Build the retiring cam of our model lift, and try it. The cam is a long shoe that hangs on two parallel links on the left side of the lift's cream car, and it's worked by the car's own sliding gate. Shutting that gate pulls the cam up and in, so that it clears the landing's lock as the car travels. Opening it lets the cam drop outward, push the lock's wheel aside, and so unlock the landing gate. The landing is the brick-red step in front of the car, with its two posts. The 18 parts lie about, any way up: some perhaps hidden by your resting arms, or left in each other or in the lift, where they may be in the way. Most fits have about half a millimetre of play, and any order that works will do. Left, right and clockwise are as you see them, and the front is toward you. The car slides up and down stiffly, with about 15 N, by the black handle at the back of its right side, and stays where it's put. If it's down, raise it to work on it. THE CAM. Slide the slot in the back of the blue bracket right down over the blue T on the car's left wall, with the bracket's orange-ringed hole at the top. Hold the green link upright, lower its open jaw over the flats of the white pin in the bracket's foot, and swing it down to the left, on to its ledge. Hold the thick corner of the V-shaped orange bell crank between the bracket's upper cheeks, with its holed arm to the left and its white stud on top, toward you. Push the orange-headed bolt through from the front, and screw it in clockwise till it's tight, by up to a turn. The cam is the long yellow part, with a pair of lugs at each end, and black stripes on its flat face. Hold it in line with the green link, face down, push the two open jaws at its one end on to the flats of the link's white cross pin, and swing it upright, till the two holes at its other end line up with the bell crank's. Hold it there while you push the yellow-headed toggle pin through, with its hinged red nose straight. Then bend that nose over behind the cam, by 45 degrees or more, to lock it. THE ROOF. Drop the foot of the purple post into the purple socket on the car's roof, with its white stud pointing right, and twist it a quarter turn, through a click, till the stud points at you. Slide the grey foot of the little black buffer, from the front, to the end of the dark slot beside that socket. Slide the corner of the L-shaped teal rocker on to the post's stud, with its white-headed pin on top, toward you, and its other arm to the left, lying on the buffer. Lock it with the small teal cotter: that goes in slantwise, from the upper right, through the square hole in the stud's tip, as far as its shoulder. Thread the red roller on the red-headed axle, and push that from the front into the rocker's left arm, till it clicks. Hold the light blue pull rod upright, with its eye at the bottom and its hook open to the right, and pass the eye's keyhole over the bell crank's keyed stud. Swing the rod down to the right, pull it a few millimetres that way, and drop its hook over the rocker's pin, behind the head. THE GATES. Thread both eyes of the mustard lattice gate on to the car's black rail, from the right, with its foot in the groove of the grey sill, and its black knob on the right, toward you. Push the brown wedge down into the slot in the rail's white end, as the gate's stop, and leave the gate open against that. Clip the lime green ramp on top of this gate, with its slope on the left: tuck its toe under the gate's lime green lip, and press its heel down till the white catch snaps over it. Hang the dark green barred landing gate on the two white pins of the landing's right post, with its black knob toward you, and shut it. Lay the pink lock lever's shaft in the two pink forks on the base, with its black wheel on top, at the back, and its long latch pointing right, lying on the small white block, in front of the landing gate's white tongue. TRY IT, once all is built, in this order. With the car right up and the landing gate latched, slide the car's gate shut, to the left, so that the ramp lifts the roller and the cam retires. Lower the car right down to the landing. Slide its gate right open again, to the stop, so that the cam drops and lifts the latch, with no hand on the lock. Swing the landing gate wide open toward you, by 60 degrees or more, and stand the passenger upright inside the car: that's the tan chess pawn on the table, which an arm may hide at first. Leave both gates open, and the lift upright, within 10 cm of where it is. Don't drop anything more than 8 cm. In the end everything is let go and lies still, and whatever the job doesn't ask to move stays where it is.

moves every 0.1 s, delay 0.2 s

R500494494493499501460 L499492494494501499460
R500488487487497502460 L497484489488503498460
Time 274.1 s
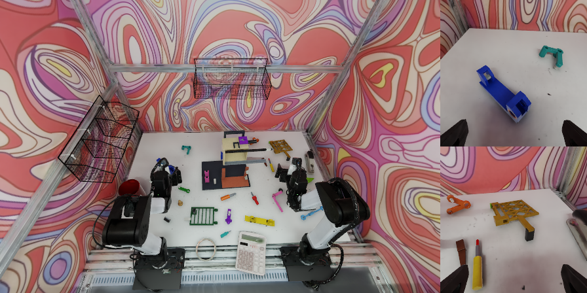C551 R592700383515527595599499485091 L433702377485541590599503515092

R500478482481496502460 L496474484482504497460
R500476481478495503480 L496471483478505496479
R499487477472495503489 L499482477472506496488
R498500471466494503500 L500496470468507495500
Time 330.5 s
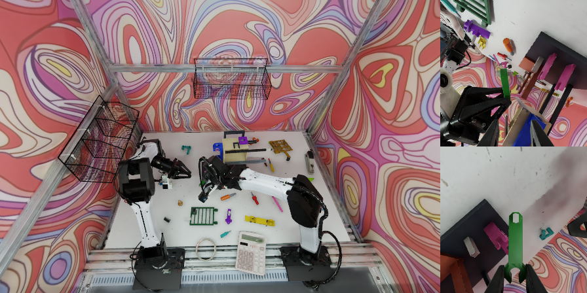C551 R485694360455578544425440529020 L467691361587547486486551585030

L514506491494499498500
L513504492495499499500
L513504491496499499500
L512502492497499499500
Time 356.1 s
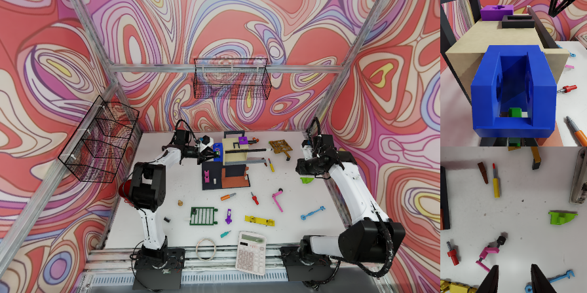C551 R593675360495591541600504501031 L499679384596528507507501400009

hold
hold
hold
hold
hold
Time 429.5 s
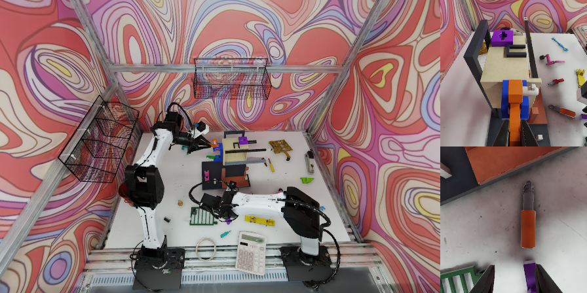C551 R509712334508589546595507471039 L491660384590543506507500400010

R508501499501501494500
R506500500501500496500
R503500500
hold
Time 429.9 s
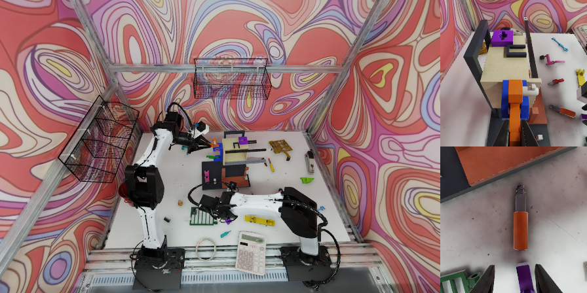C551 R512713333514587547595501470039 L491660384590543506507500400010

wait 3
R502507504
R504512507499500500500
R504514508
R505516508
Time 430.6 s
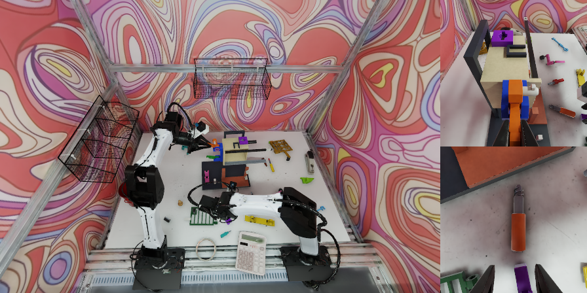C551 R512713334514587547595501470039 L491660384590543506507500400010

R505516508
R505515508
R505514507
R504513507
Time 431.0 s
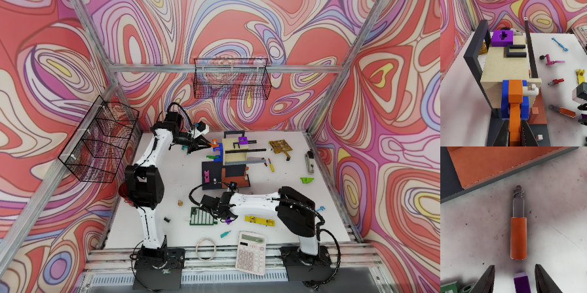C551 R513716335514587547595501470039 L491660384590543506507500400010

R504513507
R504513506
R503511505
R503509503
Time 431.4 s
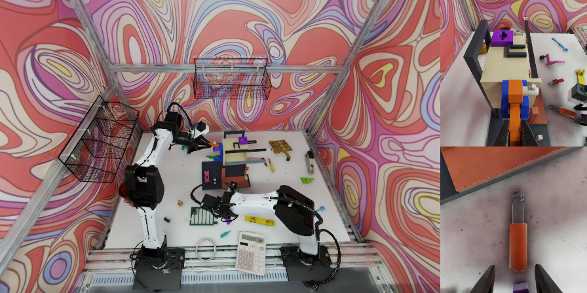C551 R513719337514587548595501470039 L491660384590543506507500400010

R502507502
R503506502
R504506502
R504506502
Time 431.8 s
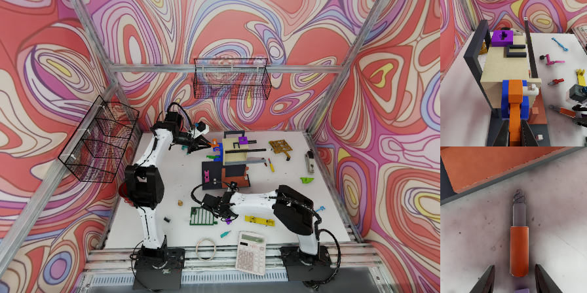C551 R513719337514587548595501470039 L491660384590543506507500400010

R503505501
R501504499
R500502498
R500502498
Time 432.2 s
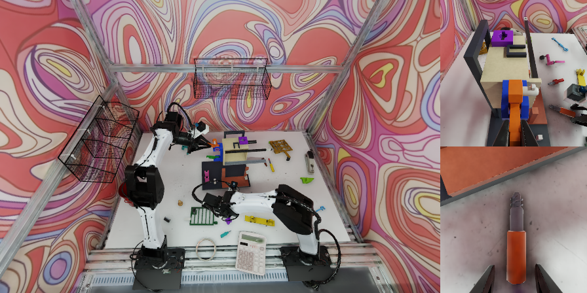C551 R514720338514587547595500470039 L491660384590543506507500400010

hold
hold
hold
hold
